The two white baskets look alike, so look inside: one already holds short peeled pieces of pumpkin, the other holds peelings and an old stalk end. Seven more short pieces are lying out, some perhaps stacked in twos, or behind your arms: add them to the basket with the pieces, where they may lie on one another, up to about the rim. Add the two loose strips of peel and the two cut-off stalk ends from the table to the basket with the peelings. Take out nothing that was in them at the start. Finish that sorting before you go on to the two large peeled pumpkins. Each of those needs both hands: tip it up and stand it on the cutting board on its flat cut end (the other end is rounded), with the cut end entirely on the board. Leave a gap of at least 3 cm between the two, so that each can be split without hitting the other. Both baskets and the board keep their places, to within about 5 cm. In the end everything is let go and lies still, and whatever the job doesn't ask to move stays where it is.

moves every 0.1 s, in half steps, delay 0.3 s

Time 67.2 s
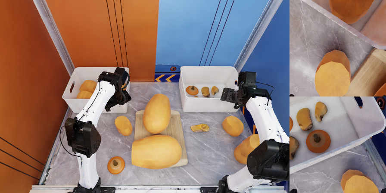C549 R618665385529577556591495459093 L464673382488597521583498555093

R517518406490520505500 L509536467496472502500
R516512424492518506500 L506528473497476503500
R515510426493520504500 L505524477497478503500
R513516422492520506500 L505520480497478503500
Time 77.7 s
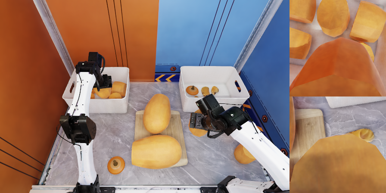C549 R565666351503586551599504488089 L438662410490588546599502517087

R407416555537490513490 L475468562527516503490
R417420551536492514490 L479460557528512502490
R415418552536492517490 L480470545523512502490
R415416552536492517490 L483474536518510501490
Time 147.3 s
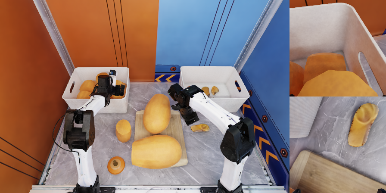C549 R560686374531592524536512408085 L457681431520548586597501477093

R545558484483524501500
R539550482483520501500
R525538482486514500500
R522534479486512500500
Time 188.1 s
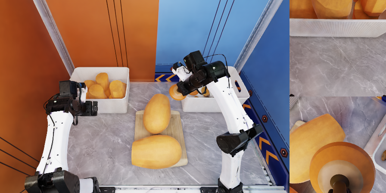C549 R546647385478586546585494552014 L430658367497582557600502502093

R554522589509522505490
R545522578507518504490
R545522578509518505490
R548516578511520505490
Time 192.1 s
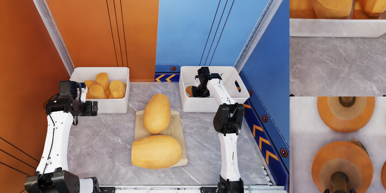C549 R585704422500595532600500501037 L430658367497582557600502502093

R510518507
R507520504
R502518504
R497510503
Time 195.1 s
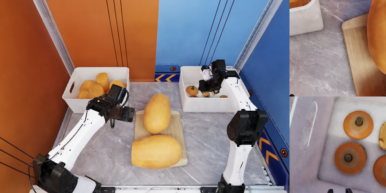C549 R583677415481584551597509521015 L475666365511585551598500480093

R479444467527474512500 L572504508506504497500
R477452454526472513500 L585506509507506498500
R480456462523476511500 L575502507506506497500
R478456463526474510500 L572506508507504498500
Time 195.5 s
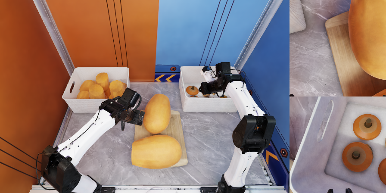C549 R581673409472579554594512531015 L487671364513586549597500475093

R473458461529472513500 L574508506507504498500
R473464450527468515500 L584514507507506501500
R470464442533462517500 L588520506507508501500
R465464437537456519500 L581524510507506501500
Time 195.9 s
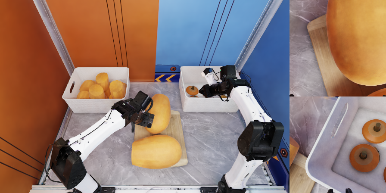C549 R579670403463574557590514541015 L499674364515586548595501470093

R461478433540452521500 L550512511506500500500
R458486436542450523500 L529498513507498498500
R457500443540448524500 L515486511507496498500
R457506449542448526500 L510484510507498498500
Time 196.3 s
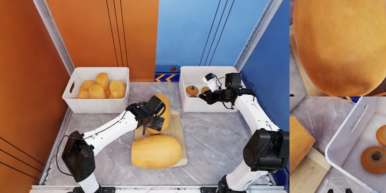C549 R576669394449565557582516555015 L511680363516586548593503464093

R456514456543448524500 L509484508506498497500
R458520458545448525500 L507488507
R459528467546448527500 L507490504
R461540474542450528500 L506494503
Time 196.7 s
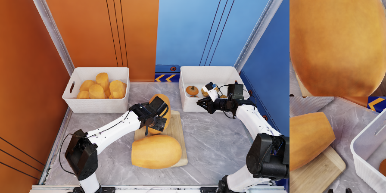C549 R572674387431551552567516573015 L513680364516586549593503465093

R464560480535454527500
R468562481529458527500 L501504499
R474544484525466523500
R475532485523470522500
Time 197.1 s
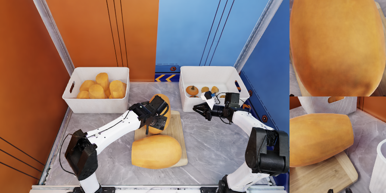C549 R567682383416535542548510587015 L513678365516585551594503466093

R477524484520474519500
R480524484516478518500
R482524484512480517500
R484516482509482514500
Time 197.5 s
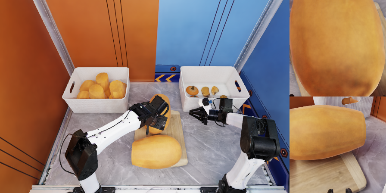C549 R564692384408523532535506594015 L513678365516585551594503466093

R484512482507484512500
R484508482509486511500
R485506486509486511500
R485510486506486511500
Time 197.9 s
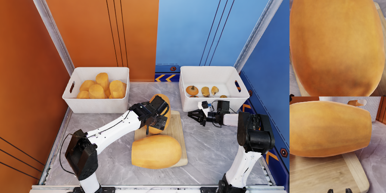C549 R563697384405517528528503596015 L513678365516585551594503466093

R485512486505486513500
R487506488505488510500
R490498488505490510500
R490492488503492508500
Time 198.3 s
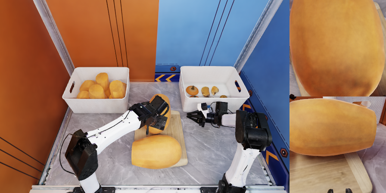C549 R562700384404514525525501597015 L513678365516585551594503466093

R491492486502492507500
R491496483497492506500
R491498483495494506500
R494498486496494504500
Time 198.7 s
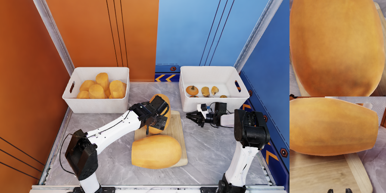C549 R561700384403512523523497597015 L513678365516585551594503466093

R495500490497496503500
R498502493
hold
hold
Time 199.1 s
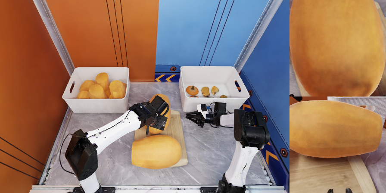C549 R560700383403510521521499598015 L513679365516585551594503466093

hold
hold
hold
L503512508
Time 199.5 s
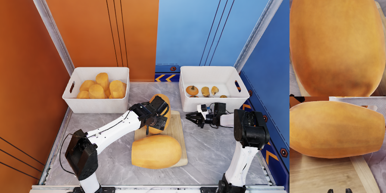C549 R560700382402509520520500598015 L513679364516585551594503466093

L505526515
L502540507494502503500
L494546497490502507500
L469546490486506517500
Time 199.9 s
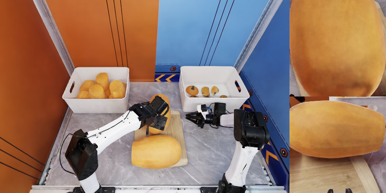C549 R560700382402509520520500598015 L514679365516585551594503466093

L446546485485506525500
L444538486488506524500
L433538489491518522500
L425536495494528519500
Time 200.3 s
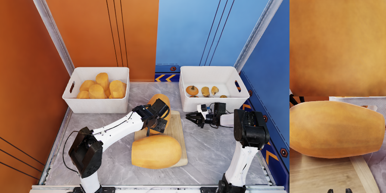C549 R560700382402509520520500598015 L514686364514587547593504464093

L421536503493538516500
L424534508493542516500
L430534514495544514500
L433534516498546514500
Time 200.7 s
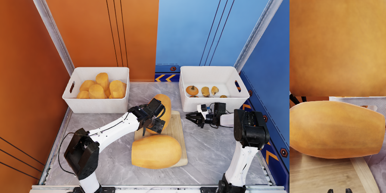C549 R560700382402509520520500598015 L511686365521586546589503454093

L437532523499546513500
L441530527502546510500
L447528533503546508500
L455528537504546507500
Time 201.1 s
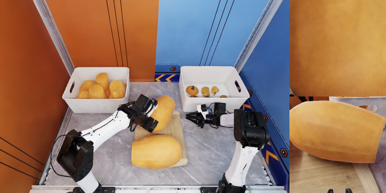C549 R560700382402509520520500598015 L506686367534585540576500436093

L462526544506548505500
L469524548507550504500
L471522552507550504500
L472520559511550502500
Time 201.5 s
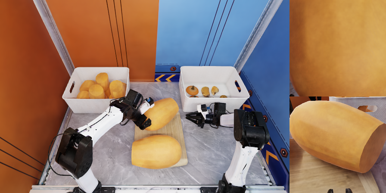C549 R560700382402509520520500598015 L501686371546583532560498420093

L474520563514550502500
L477518569517550502500
L483518571518552501500
L487518575523552499500
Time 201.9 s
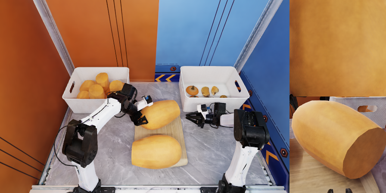C549 R560700382402509520520500598015 L500687375557581517537494407093

L495510561523540496500
L500502544524526495500
L508484529522516488500
L515466519518512481500
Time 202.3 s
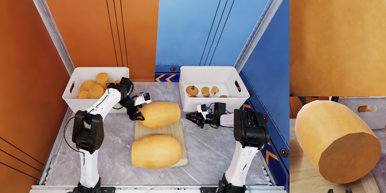C549 R560700382402509520520500598015 L498687381562578502514491401093

L507462512515498487500
L500458503512486490500
L493452493512476493500
L488446486511470497500
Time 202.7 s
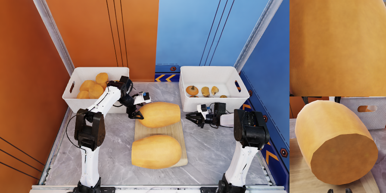C549 R560700382402509520520500598015 L498686382565576500506495400093

L481442488519478485500
L476440494529486472500
L463458490530492462500
L453466492531494455500
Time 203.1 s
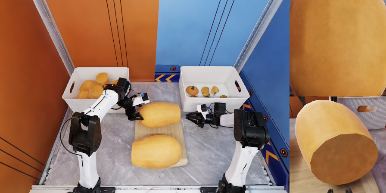C549 R560700382402510520520500598015 L497685380565576509516498401093

L456480492531500449500
L463484493532504448500
L473494499532508448500
L479500502532510451500
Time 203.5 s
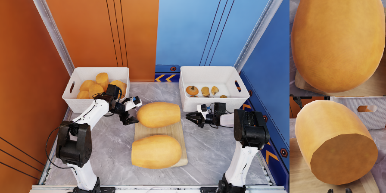C549 R560700382402510520520500598015 L488686376572566521524503403093

R494500500 L492504509531512455500
R490502502 L498514514527512457500
R484506502 L508524518523514461500
R479512499 L512524517517514464500
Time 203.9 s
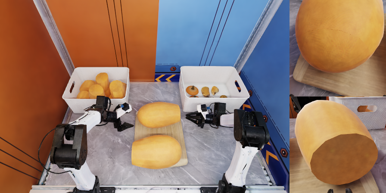C549 R560700382402510520520499598015 L481692374583548527528505404093

R480516498494502503500 L519516521517516467500
R482514499 L523508519517518470500
R489508500 L520498513516516474500
R493502502 L522490512513516477500
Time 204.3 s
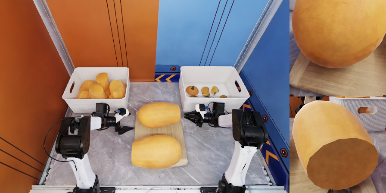C549 R558700383402509519519497598015 L482702376591533526525507404093

L523484511513516480500
R498506496 L524486509512516481500
R498510493 L523486511511516483500
R497510492 L519484512511514485500
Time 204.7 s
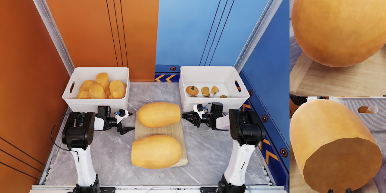C549 R555701384402508520520498598015 L484706379594523524522509403093

R497510492 L519482512511514485500
R497510492 L517484511509514487500
R497508494 L517486508508514488500
R497506497 L511484505507512490500
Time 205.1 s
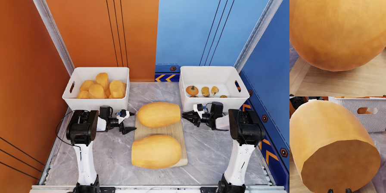C549 R555701384402508520520497598015 L486708380596517521519511402093

L509482503505510491500
L506484500504508493500
L506484500503508494500
L506486500501508496500
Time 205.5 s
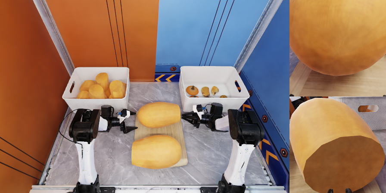C549 R555702383402509520520500598015 L488708381597514518516513402093

L506488500501508496500
L504492498500506497500
L503498494
L503502494
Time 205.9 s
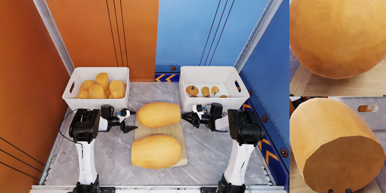C549 R555702383402509521521499598015 L488707382598512517515514402093

hold
hold
hold
hold
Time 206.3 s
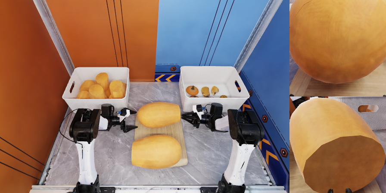C549 R555702383402509520521500598015 L489706381598511515513513402093

hold
R503496520508512500500 L511500502496500496500
R508492541518526501500 L523502502488500492500
R498498534514522500500 L535502503490500493500
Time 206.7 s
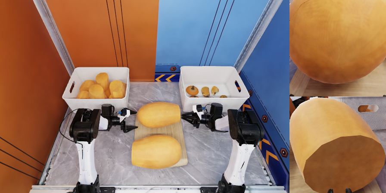C549 R555702383402509520521500598015 L489706381598511514513513402093

R488498522508514500500 L541500500493498499500
R476488511507504498500 L544492500500498500500
R472488504506500497500 L547490503501498501500
R471494492506492500500 L541470500508502497500
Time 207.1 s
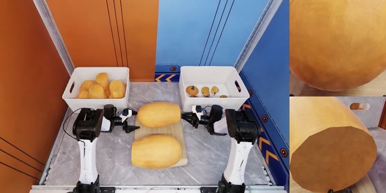C549 R555704386404508528528497596015 L493708381599509512511509401093

R473496482507486501500 L538452495517508494500
R470498477507482501500 L542436487525516491500
R462500470506476503500 L549420483532522489500
R464496469509476503500 L549402483539524487500
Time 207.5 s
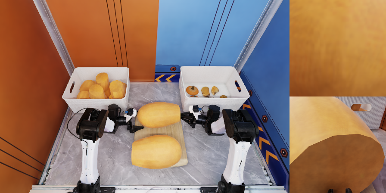C549 R551704386404509528528496596015 L498707381599510512511507401093

R464492469510474504500 L549384483546524486500
R464488469511472502500 L549366483550526484500
R462484467513472504500 L550348484557526483500
R462482467511472502500 L549352483556526484500
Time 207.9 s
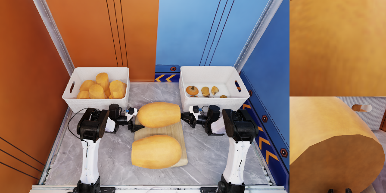C549 R551704386404508528527494596015 L500706382599510513512505401094

R459480467510472504500 L549354483556526484500
R459478467510472504500 L549358483556526484500
R459476467511472505500 L548360481556526484500
R459476467511472505500 L546360483558524485500
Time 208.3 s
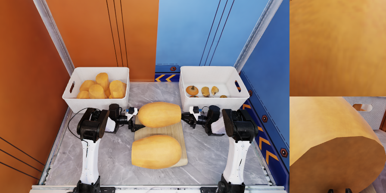C549 R552705386404508527527493596015 L500705382599509512512505401094

R456474467513472504500 L546362483558524485500
R456474467511472505500 L546364483558524485500
R456474467511472505500 L546364483558524485500
R456472467511472505500 L546364483558524485500
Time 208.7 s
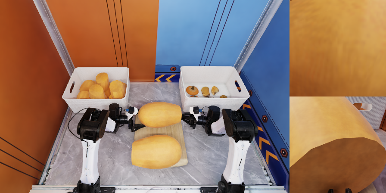C549 R552706386404508528527493596015 L500704382599508512512505401094

R456472467513472504500 L545364482558524485500
R456472467511472502500 L545364482558524485500
R456472467511472502500 L545364482558524485500
R456472467510472504500 L545366482556524487500
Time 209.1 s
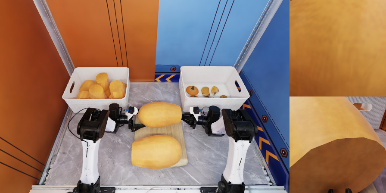C549 R552706386404508527527493596015 L500704382599508512512505401094

R500500500500500500500 L500500500500500500500
R500500500 L500500500
L503496500
R497498497 L503492500
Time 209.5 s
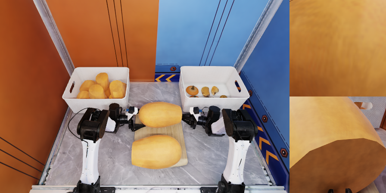C549 R552706386404508527527494596015 L501704382599508512511506401094

L503486503
L504484504507500498500
L504484504507500498500
R491492497499496499500 L506480500518498498500
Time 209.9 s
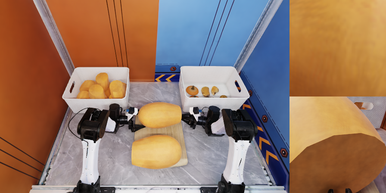C549 R552706386404508527526493596015 L501705381599508511510504401094

R484484499497492497500 L507474496531498496500
R477482492499488499500 L514464491534502493500
R468478487501484501500 L522454488532508492500
R461472480506482503500 L528444488532512492500
R452468475509476503500 L533434485535516492500
R454466473510476504500 L535424486538516492500
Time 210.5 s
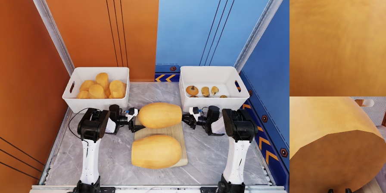C549 R552708386404510526526496596015 L501704381599507512511509401094

R454464473513476504500 L536412488541516492500
R454460473513474504500 L538402489542516490500
R455458472516474504500 L538392489545518490500
R455458472516474504500 L539384490546518489500
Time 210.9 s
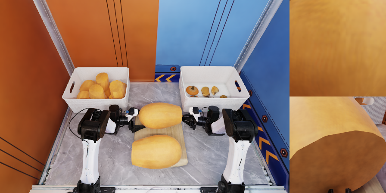C549 R552708385404510526526497596015 L501704380599506512511510401094

R455456472517474505500 L538378492549518489500
R454454470517472505500 L538372492549518489500
R455452469519472506500 L538368492552518488500
R455452469519472506500 L538368492552518488500
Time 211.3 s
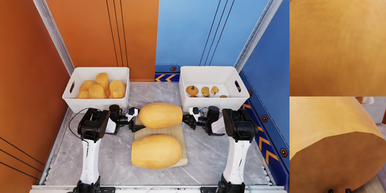C549 R552709385404511527526497596015 L501703380599506511511510401094

R455448469521470506500 L538366492555518488500
R455446469523470508500 L538362492556518487500
R455446469523470508500 L538362492556518487500
R455446469523468508500 L538364492556518487500
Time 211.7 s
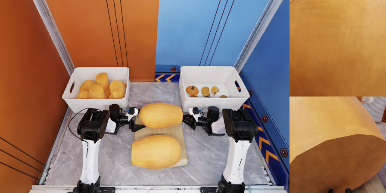C549 R553709385404512527527498596015 L501702381599506511511510401094

R456444467523468508500 L538360492558518488500
R456444467523468508500 L536362490559518487500
R455444466524468506500 L536362490559518487500
R455442466526468508500 L536360490559518487500
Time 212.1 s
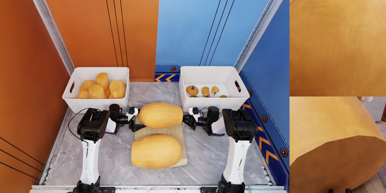C549 R553709385405512528528499596015 L501702381599506511511509401094

R455442466526468508500 L535362492559518487500
R454440468526468508500 L535364492559516487500
R454440468526466508500 L532364492559516487500
R454440468526466508500 L532364492559516487500
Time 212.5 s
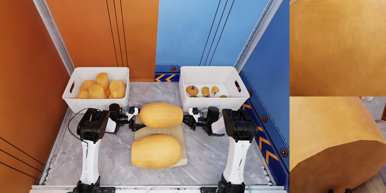C549 R553710385405512528528499596015 L502701381599506511510509401094

R454440468524466509500 L532364492559516487500
R454440468524468509500 L532364492559516487500
R454440468524468509500 L532364492559516487500
R454440468524466509500 L532364492559516487500
R454440468524466509500 L532364492560516488500
